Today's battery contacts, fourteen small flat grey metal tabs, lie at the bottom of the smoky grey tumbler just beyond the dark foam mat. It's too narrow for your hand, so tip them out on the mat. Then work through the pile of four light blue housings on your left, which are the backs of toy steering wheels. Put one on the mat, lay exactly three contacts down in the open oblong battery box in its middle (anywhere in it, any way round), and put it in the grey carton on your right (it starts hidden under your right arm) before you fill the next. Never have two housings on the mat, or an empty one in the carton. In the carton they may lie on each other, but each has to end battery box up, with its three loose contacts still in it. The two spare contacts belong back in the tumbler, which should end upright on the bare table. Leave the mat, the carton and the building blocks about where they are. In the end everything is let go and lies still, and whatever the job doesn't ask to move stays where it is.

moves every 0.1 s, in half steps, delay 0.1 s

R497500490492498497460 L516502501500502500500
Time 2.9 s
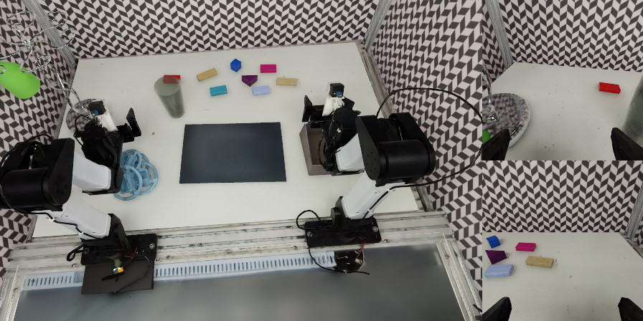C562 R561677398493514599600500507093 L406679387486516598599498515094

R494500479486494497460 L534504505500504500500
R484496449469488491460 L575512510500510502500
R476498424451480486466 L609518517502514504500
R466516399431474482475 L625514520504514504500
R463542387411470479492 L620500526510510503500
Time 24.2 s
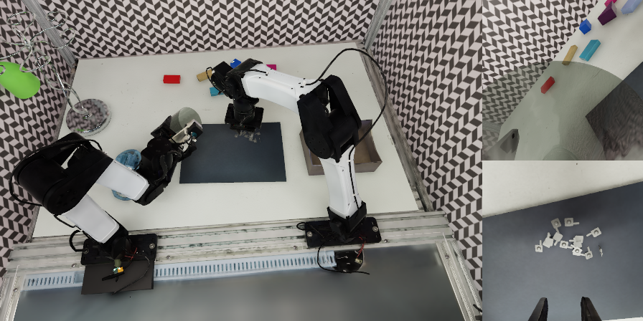C562 R501693377499600503597502477027 L453685378513524596563573474077

R466558525488560497500
R485556509490540495500
R494550505492524495500
R498534502494512496500
R498526502496506498500
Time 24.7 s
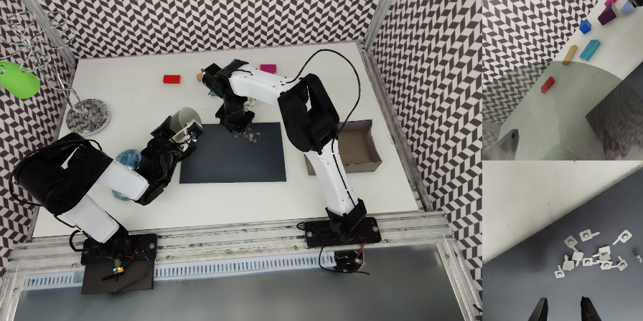C562 R495700380499600500586501450027 L453685378513524596563573474077

R500526502
R500526502
R502526502
R502526500
R502522500
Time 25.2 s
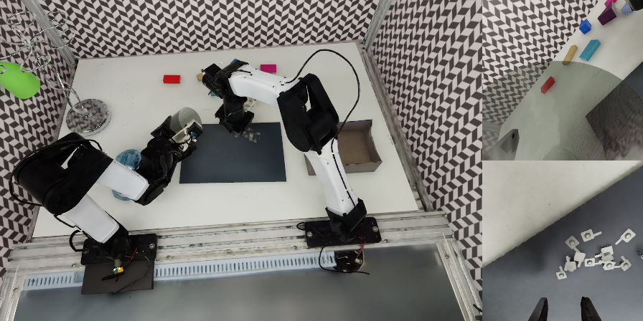C562 R495701380499600500585501448027 L453685378513524596563573474077

R500512502
R500502504
R498496504
R498496504
R498496504
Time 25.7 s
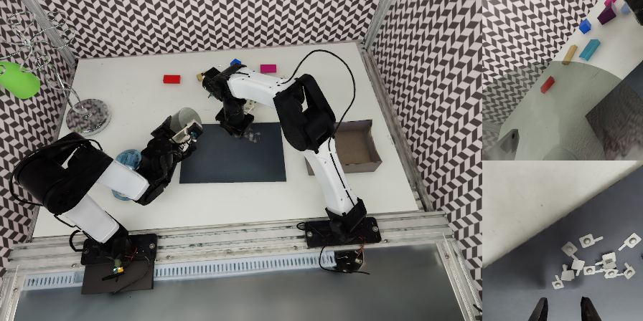C562 R495704380501600498585498448027 L453685378512524596563573474077

R500498502
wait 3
R500506502
R498512502
R498520502
R498526500
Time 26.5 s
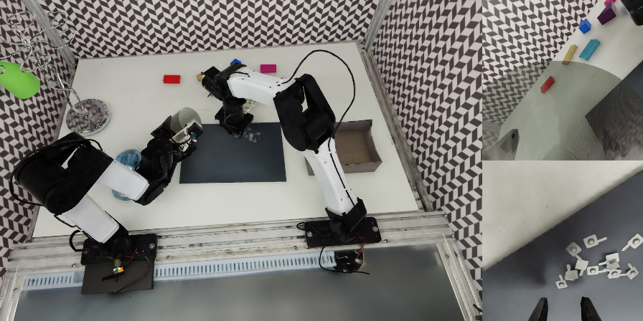C562 R495704381500600499585500448027 L453685378512524596563573474077

R500528498
R504528494
R507528493
R507528491
R507522493
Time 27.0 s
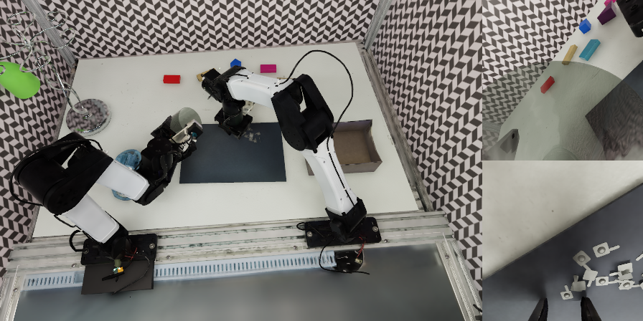C562 R494706382499600500585501448027 L453685378512524596563573474077

R507518493
R507516491
R507514491
R509514491
R509514491
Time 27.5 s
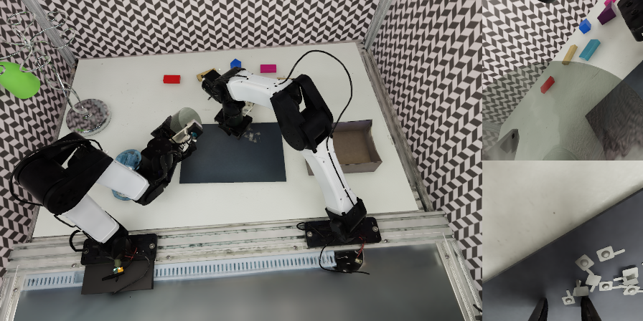C562 R494707382499600500585501448028 L453685378512524596563573474077

R507512491
R507512491
R509512491
R509512491
R509512491
R507512491
R507512491
R509510491496500496494
R507508491496500496494
R507506491496500496488
R507502491496498496488
R507498493496498496489
R507492491496498496492
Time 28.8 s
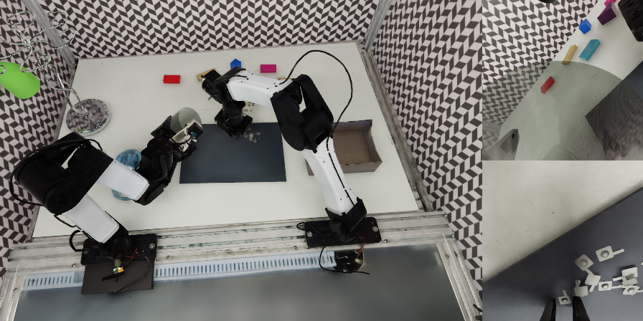C562 R494707382499600500585501448012 L453685378512524596563573474077

R507496491496498496494
R507498491496498496495
R507488493496498496495
R507476493496498496504
R507462491
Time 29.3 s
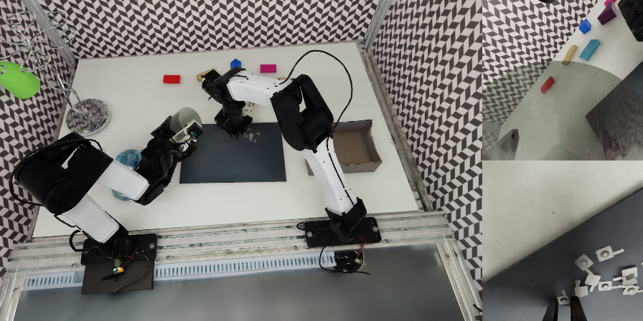C562 R494707381499600500585500448010 L453685378512524596563573474077

R504450494
R498448500
R498448502
R498458502
R498462502
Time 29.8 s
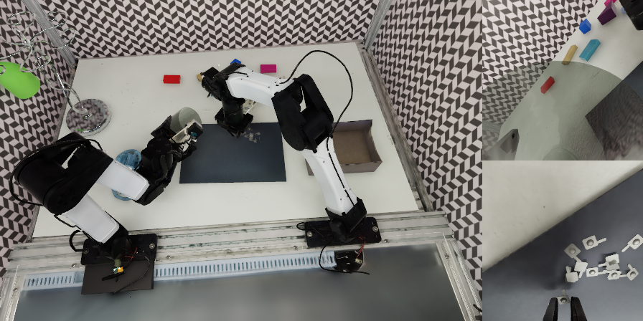C562 R495704380502600497585497448010 L453685378512524596563573474077

R496466504
R494466505506498502500
R494468505506498504500
R494468505506498504500
R494470505506498504500
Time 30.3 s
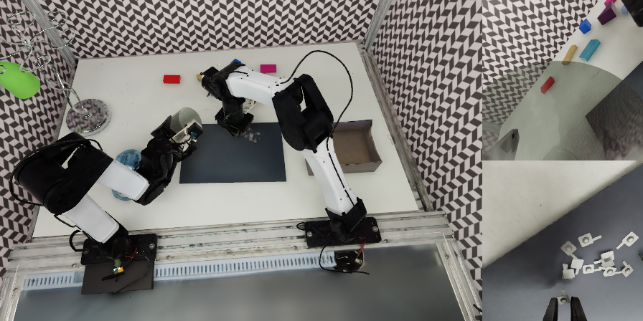C562 R496703380502600496585496448010 L453685378512524596563573474077

R494472505506500504500
R496474504
R498480502
R500488502
hold
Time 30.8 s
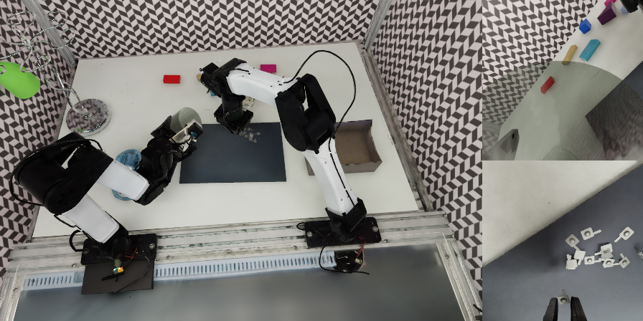C562 R495699381500600499585499448010 L453685378512524596563573474077

R502504502
R502506500
R500504500
R502506500
R502506500
R500504500
R500504500
R500504500
R502504500
R498500500498496506500
R496498500495492516500
R490486499489484537500
R482476497483478559500
R472450502481474579500
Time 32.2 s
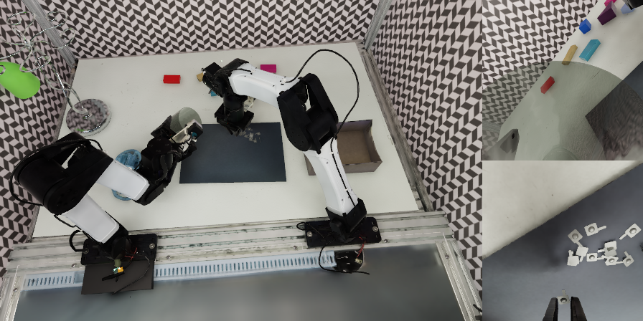C562 R495700379493600495587503451010 L453685378512524596563573474077

R457432504482468591500
R436402497485466589500
R423380490483466583500
R413362485486468573500
R411350483486472567500
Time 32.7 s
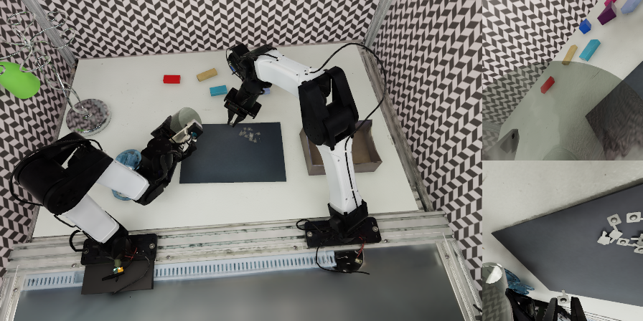C562 R490687382453586482584537460009 L453685378512524596563573474077

R418398471484478549500
R421448461479484532500
R425500458478488518500
R427524462481492510500
R440532475485496507500
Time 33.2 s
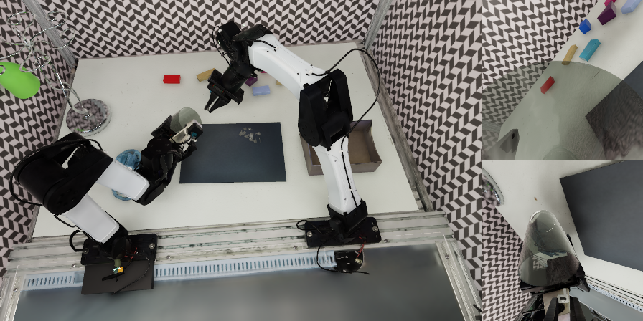C562 R475669378437573474577555467008 L453685378512524596563573474077

R449532490491500509500
R462536499493500509500
R472544502493500507500
R478544500493500507500
R480542498493500507500
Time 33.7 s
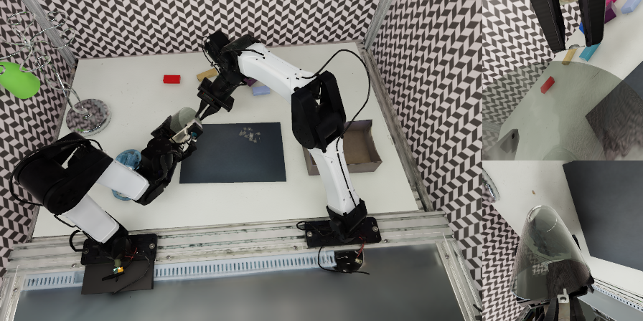C562 R469673376436572472576555466008 L453685378512524596563573474077

R482536499494498505500
R482526499495498508500
R484520501495498508500
R486520499494498505500
R486518499494498505500
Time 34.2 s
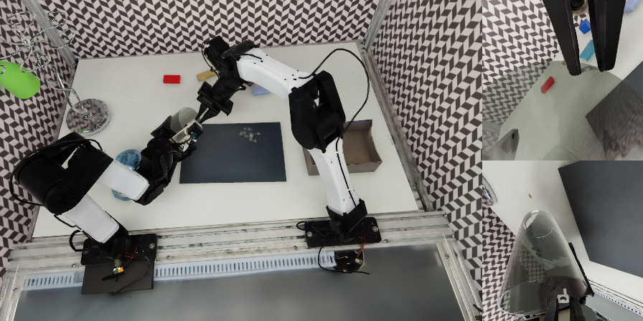C562 R469676376436572473576555466008 L453685378512524596563573474077

R486518497494496505500
R486518497494496505500
R486516497494496505500
R488514499496498506500
R492504499498498506500
R494496500
